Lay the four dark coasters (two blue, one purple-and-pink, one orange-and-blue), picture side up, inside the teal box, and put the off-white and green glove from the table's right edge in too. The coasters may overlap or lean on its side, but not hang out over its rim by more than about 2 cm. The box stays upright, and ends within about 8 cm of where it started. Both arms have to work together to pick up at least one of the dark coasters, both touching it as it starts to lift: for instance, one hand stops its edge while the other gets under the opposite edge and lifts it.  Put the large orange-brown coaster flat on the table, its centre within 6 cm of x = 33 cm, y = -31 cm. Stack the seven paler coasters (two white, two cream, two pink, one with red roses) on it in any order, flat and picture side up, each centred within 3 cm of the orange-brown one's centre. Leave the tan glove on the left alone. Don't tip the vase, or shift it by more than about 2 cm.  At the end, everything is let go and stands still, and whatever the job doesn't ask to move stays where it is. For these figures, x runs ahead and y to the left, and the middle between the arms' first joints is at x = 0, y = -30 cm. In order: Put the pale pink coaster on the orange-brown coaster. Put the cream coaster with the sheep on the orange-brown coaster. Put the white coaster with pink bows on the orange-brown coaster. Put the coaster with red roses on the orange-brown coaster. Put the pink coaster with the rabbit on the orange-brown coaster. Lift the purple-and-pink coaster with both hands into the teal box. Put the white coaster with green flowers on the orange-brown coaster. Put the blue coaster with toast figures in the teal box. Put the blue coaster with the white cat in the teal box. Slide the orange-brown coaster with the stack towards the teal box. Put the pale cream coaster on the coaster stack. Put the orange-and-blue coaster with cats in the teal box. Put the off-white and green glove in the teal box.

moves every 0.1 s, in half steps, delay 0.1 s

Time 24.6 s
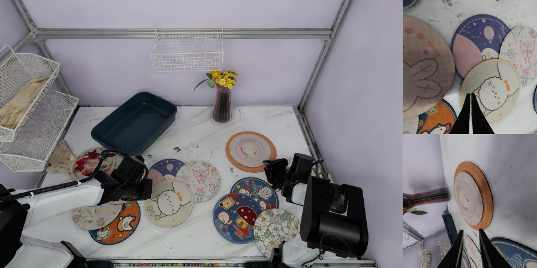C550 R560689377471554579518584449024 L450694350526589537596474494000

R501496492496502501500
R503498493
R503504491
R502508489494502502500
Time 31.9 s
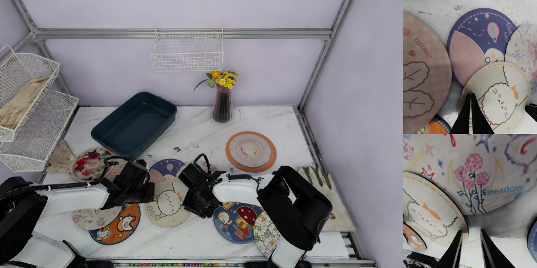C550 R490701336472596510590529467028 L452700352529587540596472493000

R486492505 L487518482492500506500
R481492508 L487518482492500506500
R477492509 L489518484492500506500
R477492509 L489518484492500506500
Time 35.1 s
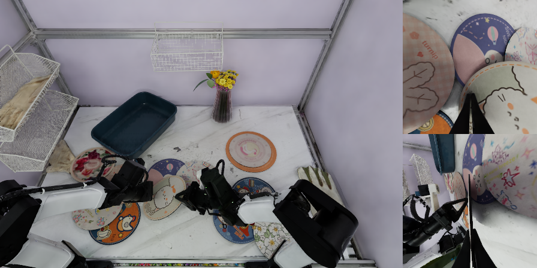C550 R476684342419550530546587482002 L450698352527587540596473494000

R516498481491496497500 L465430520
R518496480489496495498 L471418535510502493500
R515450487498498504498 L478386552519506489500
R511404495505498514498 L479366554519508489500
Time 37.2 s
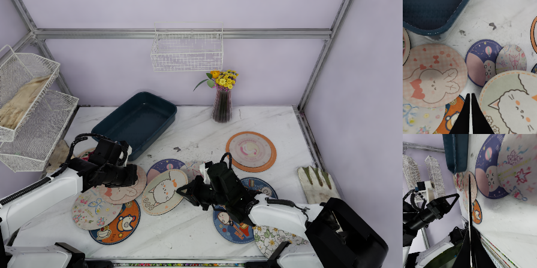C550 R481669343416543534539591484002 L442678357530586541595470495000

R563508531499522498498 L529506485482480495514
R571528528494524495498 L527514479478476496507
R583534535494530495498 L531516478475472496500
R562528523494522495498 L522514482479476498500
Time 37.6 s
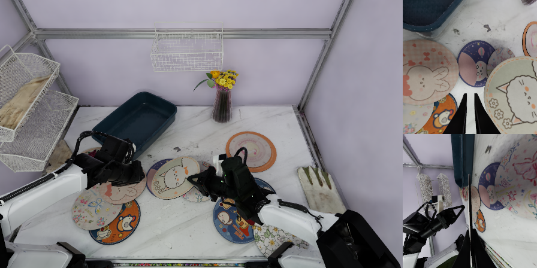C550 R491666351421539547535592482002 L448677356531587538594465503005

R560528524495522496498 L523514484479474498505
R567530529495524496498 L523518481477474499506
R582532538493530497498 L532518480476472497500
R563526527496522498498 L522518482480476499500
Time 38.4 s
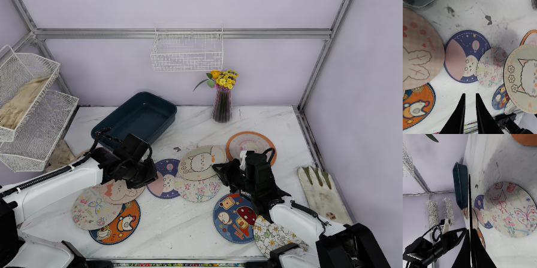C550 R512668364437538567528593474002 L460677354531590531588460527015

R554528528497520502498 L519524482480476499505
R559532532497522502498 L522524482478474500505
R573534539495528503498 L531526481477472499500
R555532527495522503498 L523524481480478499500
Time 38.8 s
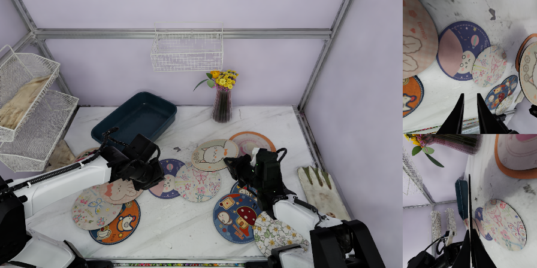C550 R523669371445536575524593473002 L465678353532591527583459538020

R554532526498522504498 L520528479478476500506
R559532529498526504498 L522528480477474499506
R575538538498532504498 L531532478476474497500
R559532529498526504498 L524530478479478498500
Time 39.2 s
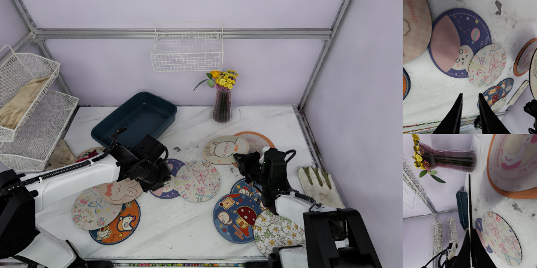C550 R532672376454535582519594471002 L469680352532592525577460550025

R561530531499526506498 L524530478479478498506
R564530536501528504498 L530530479478476496506
R576536542501534504498 L538532481478474496500
R560528534501528504498 L528530481481478497500
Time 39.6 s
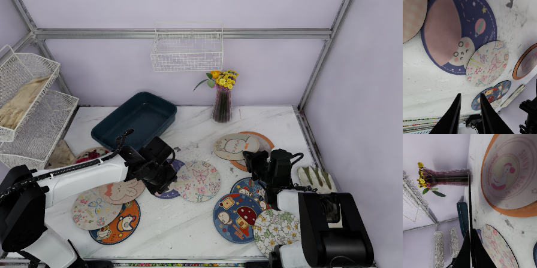C550 R541677382464535586514594468002 L474682351532592521570462560031

R560524537505528504498 L525534480479478498500
R564524543508530504498 L525536483478476496500
R575536548505536504498 L531542481477474494500
R560530534505530504498 L525536480481480497500
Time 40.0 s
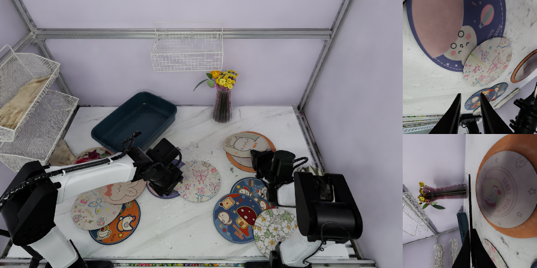C550 R550683388475535590509594467002 L478685350534593518562464570031

R538528520506520501498 L528544478477476494500
R518532509506512501498 L531554478473470492500
R512538504503510500498 L525550480475474496500
R510538500501508502498 L513538481482482498500
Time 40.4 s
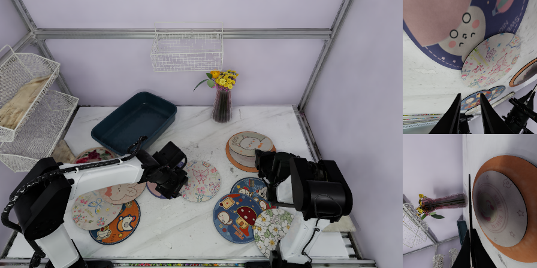C550 R554688390480533592507594468002 L483690349536592514552468579031

R509518499501508502514 L505522482488490501500
R506506498501506502512 L500518483492494503500
R508518494484506499515 L496520481491498504500
R508538490466506497505 L495520482492498506500
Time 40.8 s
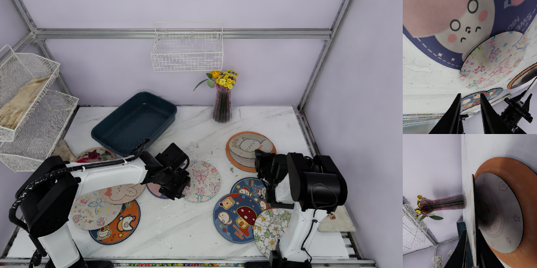C550 R554688391481532593507595469016 L485691349538592514548468582031

R506550488455504495509 L493520483492500506500
R503562483447504491506 L490520485493500507500
R508570455453504492500 L489516488495500506500
R510570427462504495500 L491510491496500505500
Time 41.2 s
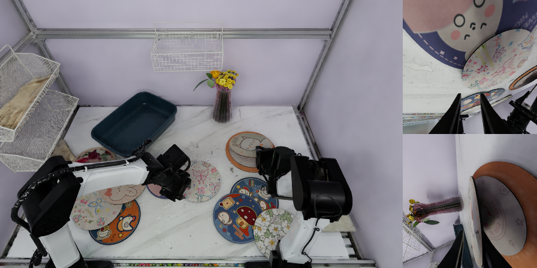C550 R555689393483544588508590457024 L485692348536592512548471583031

R508562414471502496500 L493508493
R508554417476502497500 L495506496
R508556417471502501500 L496504498
R506564411465502502500
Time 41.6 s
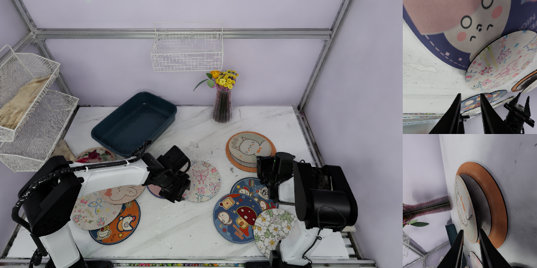C550 R556694383484552584509585448024 L484693347535593511548472583031

R501564417465502502500
R499532440477500502500
R500502461486500500500
R502482474494500499500
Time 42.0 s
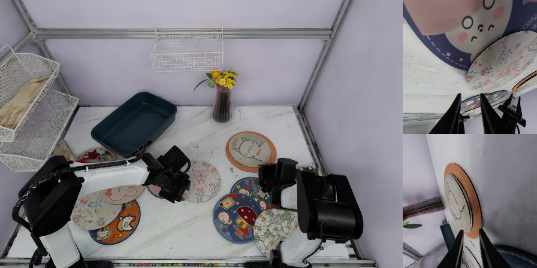C550 R557695376484558580508582443024 L484693347535593511548472583031

R501496477493500500500
R502506479490500500500
R502510479490502500500
R501500484493502500500
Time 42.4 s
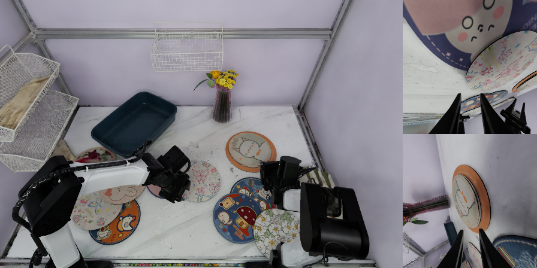C550 R557691376484556582509583445024 L484693347535593511548472583031

R502496489
R502502489493502500500
R504506488493502500500
R502506486493502500500
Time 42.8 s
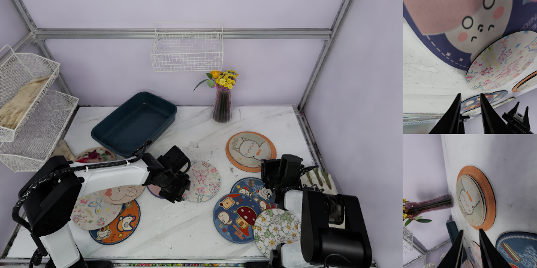C550 R557687376485554583509584447024 L484693347535593511548472583031

R504504488494502499500
R502508489493502500500
R502512489493502500500
R502516489491502501500
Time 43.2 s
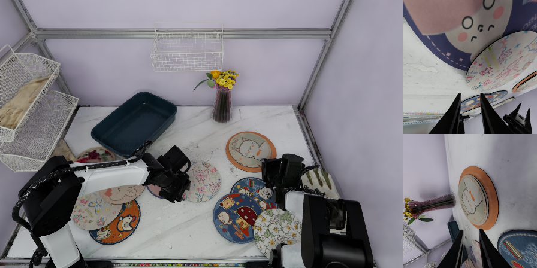C550 R557685376485552584509585448024 L484693347535593511548472583031

R502518489491502501500
R502518489491502501500
R502518489493502500500
R502516489493502500500
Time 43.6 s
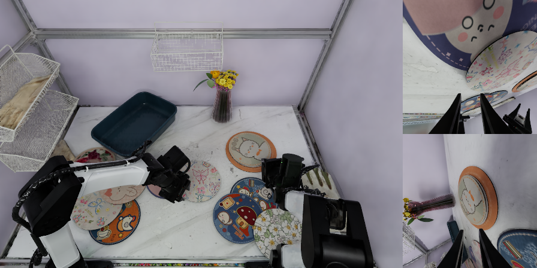C550 R557685376485554583509584447024 L484693347535593511548472583031

R503512491
R503510493
R501508494
R500504497
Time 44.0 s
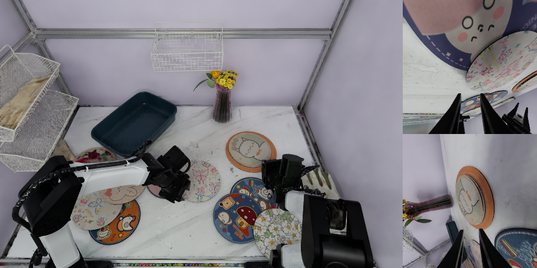C550 R558687375485555582509583445024 L484693347535593511548472583031

R500504497
R500504497
R500504497
R500504497
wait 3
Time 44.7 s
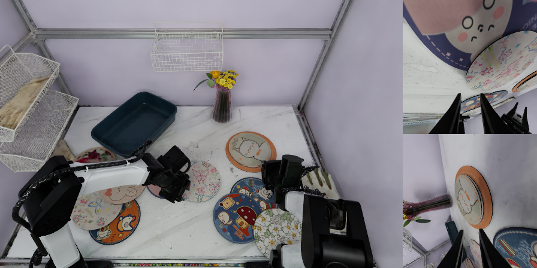C550 R557687375485556582509583445024 L484693347535593511548472583031

hold
R475492506491498497500 L502514499
R448484509481496497500 L500530497
R423482515472494495494 L500530497
R415484518467496494494 L500522497
R430502508462502495500 L506506501
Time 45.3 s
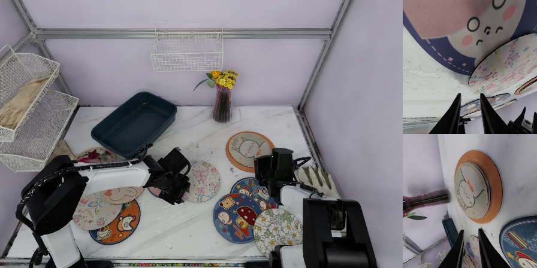C550 R546683378481562577515579440019 L483697347534594510549474583031

R434524500457504494493 L506498501
R433538495453504492493
R435536494455504492500
R432532496457504491495
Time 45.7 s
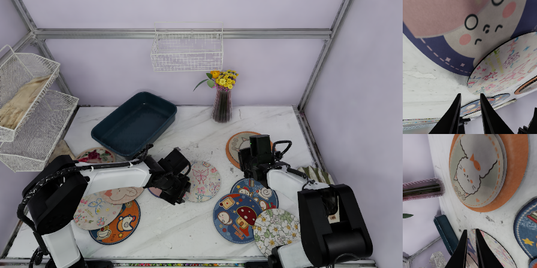C550 R533684380481575564520567428012 L484697347535593511548472583031

R434530497457504491495
R436532496459504490500
R435538494457502491494
R434542490456502489494
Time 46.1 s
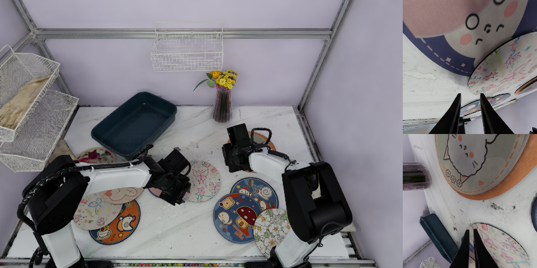C550 R521686383482584551523553419000 L484697347535593511549472583031

R439544489459502490500
R442550487458500488500
R451554483460500489500
R459554483463500489500
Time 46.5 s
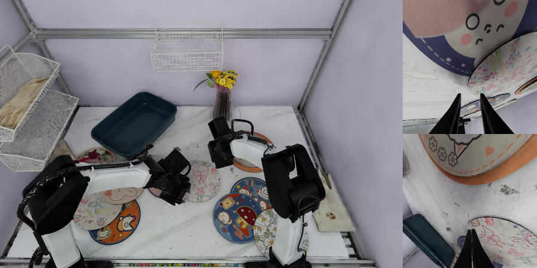C550 R510692385484592536527539412000 L484697347535593511549472583031

R465548478466500490500
R478534476474502494500
R492528471481502497500 L499506498
R503526466485502496500 L499514498
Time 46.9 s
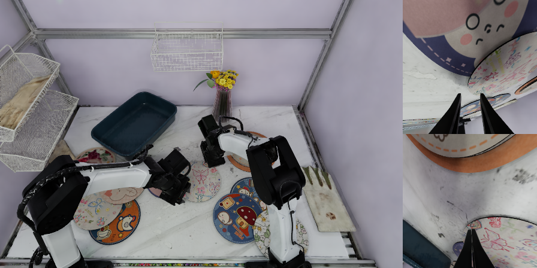C550 R506696385487595528528530409000 L484697347535593510549472583031

R504528471486502498500 L499518498
R502532472488502496500 L501516502
R501530477489502498500 L502518503
R499532481489502498500 L502520503
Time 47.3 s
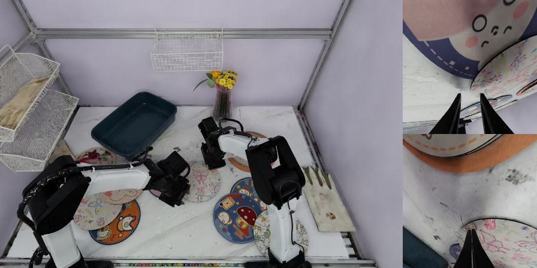C550 R507698384488596526529528408000 L483699346535593511548472583031

R497532482492502499500 L502522503
R497536482492502499500 L502522503
R499534481489502498500 L502520503
R497528482489502498500 L501520502
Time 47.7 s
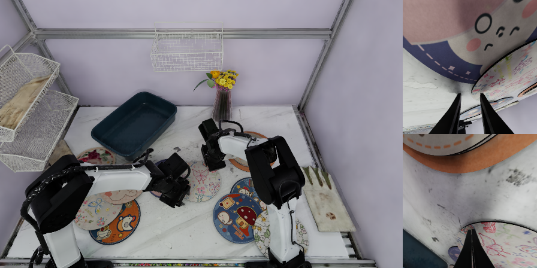C550 R507700383487596526529529409000 L484701346536593511548472583031

R497522482489502498500 L498518501
R497520485492502499500 L497518500
R497520485492502499500 L496518498
R499518484492502499500 L493518497
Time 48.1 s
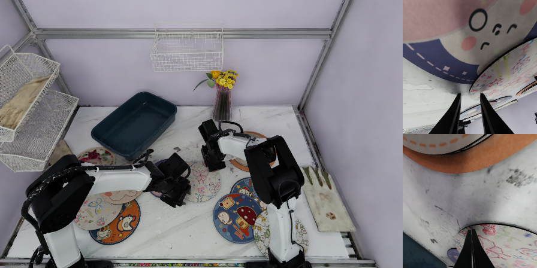C550 R507701383487596526528528408000 L484701347537592512548470583031

R499518484491502497500 L493518497
R497512485492500499500 L493518497
R496508488 L493518497
R498508490 L492518496
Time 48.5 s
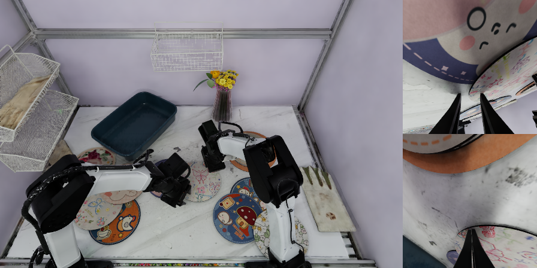C550 R507702383488596525527527408000 L485701347537592512548470582031

R498508490 L491518494496500505500
R498508490 L489518495496500505500
R499508491 L489518495496500505500
R499508491 L488518494495500506500
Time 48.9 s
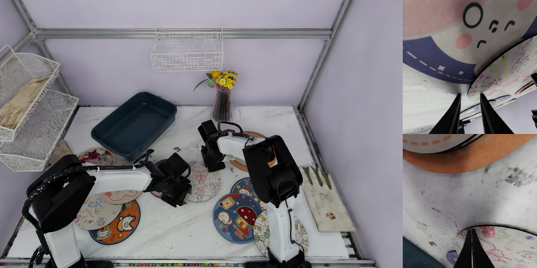C550 R507702383488596524527527408000 L485701347538592512548469582031

R499508491 L488518494495500506500
R499508491 L488516494495500506500
R499506491 L488518494495500506500
R499506491 L488518494495500506500
R499506491 L488518494495500506500
R499506491 L490518492495500506500
R499506491 L489518491495500506500
R499506491 L490518492495500506500
R505512487493500497500 L491506497495500506500
R511516480492500496500 L494494502495500506500
R511516480492500496500 L499494508495500506500
R511516480492500496500 L502494513496500505500
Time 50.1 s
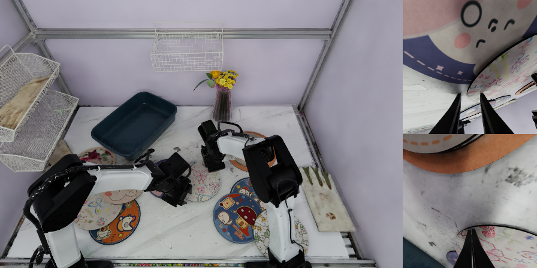C550 R507702383489596524527527408000 L486701348537592511548471583031

R511516480492500496500 L507494520
R511516480492500496500 L508494526
R511516480492500496500 L513490532504500499500
R511516480492500496500 L515486539509500496500
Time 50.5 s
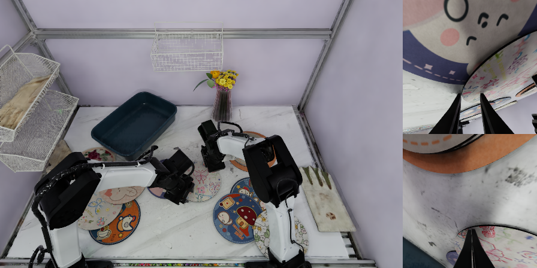C550 R507702383489596524527527408000 L487701349535593509549473583031

R511516480492500496500 L517478542519498489500
R511516480492500496500 L520472547529498482500
R509516482491500497500 L519462545542498476500
R508514480491500497500 L519452545551498472500
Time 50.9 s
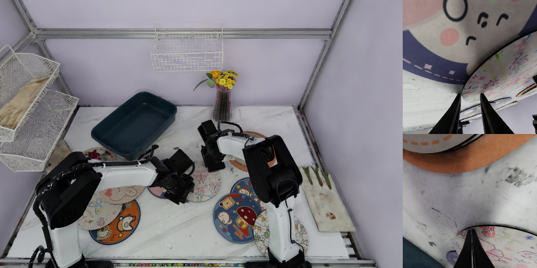C550 R507702383489596524527527408000 L487701349538592511548470582031

R507512478491500497500 L520440547557498470500
R505512479492500499500 L518430551560496470500
R504510478492498499500 L518420551560496470500
R504510478490498500500 L520410550560494468500
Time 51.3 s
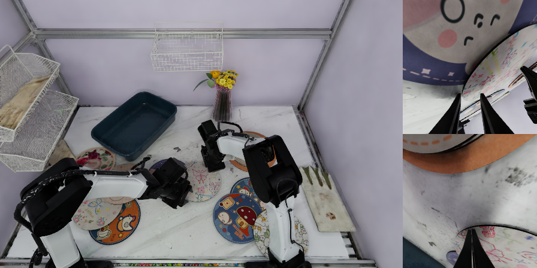C550 R507702383489596524527527408000 L487700349547584526545452575031

R503508476490498500500 L522398548561496465500
R503508476490498500500 L528386547563496461500
R503508476490498500500 L535374546563498458500
R503508476490498500500 L539366546565498457500
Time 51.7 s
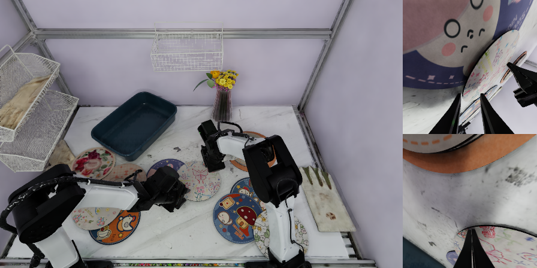C550 R507702383489596524527527408000 L485698350552575541540436566031

R503506476490498500500 L539374549561500458495
R504506478490500500500 L538382551557500460495
R503506476490498500500 L543384558550498463493
R503506476490498500500 L547386564544496465500
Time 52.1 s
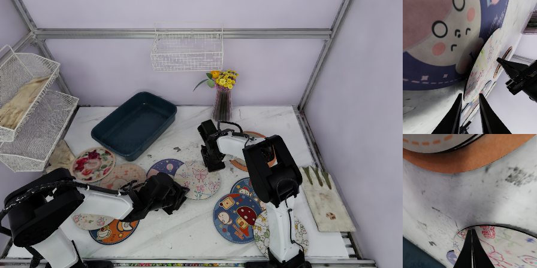C550 R507702383489596524527526408000 L486695351558564550536425555025

R503508476490498500500 L542402556535496470487
R503508476490498500500 L535418546529496475489
R503508476490498500500 L529424538526498477483
R503510476490498500500 L526430533524498478487
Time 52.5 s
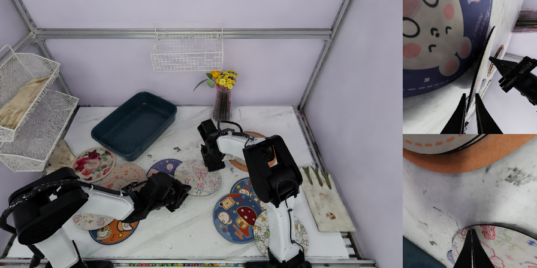C550 R507701383489596524527527408000 L488692353561559553533420550012

R504490488496500501500 L518438529520496483490
R504472499500500503500 L504466519510496493494
R514454517 L487494506500494507500
R523438533 L482494503497494509500
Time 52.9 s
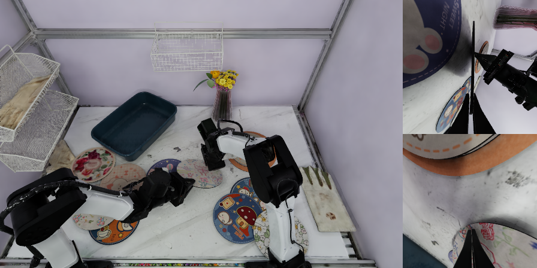C550 R507700383490597524528526407000 L491684356566547558525413542003

R529432545 L480492502497494509500
R541406566508502501500 L483444500504494502499
R550384575512502499500 L490400500511496495499
R542400563513502498500 L491408501511496495499
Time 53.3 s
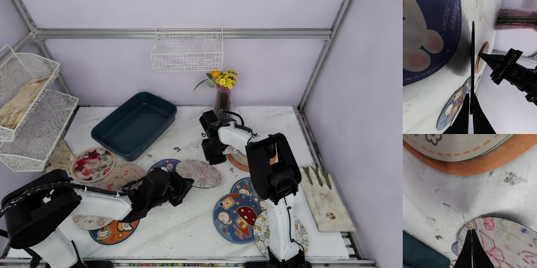C550 R508692388487598518528521406000 L489682355564550558528414544003

R534430542513500498500 L501418509513496491499
R527464518508500497500 L509436513512498489499
R525470519510502498500 L512440514512498489499
R521468527513502498500 L516434516514498485499
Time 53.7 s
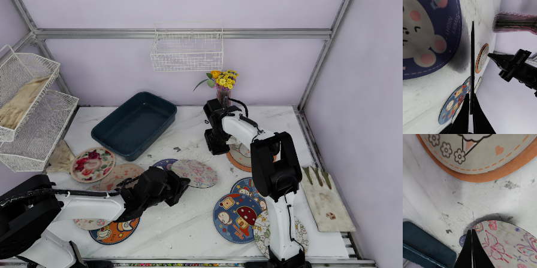C550 R510687389487598517528520406000 L487680354562552558529415545003

R520466532516502499500 L516430516514498485499
R519468531516502499500 L516434516514500485499
R516468530516504499500 L512446511512500486499
R508468526514502500500 L506472505507500493499
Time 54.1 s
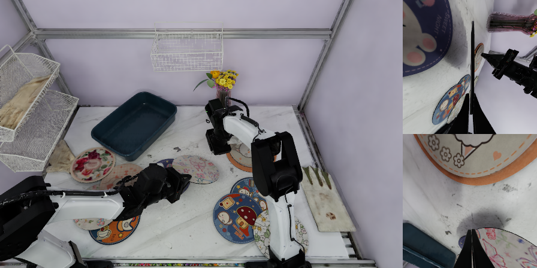C550 R512687391488598518528520406000 L489673356565546561524412541003

R500470517513502501500 L501492502
R498474511508500501500
R498484504
R498496501
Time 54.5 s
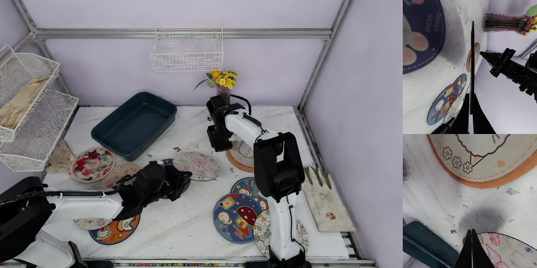C550 R513683393488597523528526407000 L489672356565545561523411540003

R500504497
R499506496
R499506496
R499506496
R499506496
R499504496
R499504496
R499504496
R500504497
R523490506500506500500 L507496527502502499499
R548474513500510500500 L514490556503504498499
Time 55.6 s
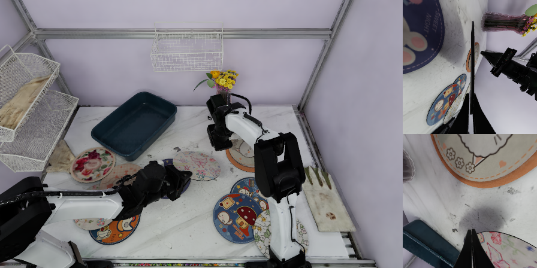C550 R513683393488596523528526407000 L489671356565544562523411539003

R572462509500514500500 L534488576503508498499
R584452502501516502500 L547494584503508498499
R579450494503514500500 L553504573502512499499
R573456479503512500500 L559512564502512499499
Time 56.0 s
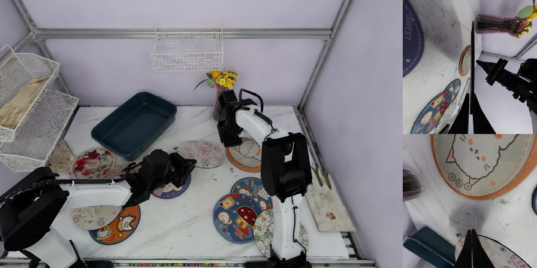C550 R525677395491596525519527405000 L496668369567540562522409536003

R572472464497512500500 L562516561502512499499
R571484455494512499500 L563516559502510499499
R571488451494512499500 L566518556502510499499
R569490445497512500500 L569522554502508499499
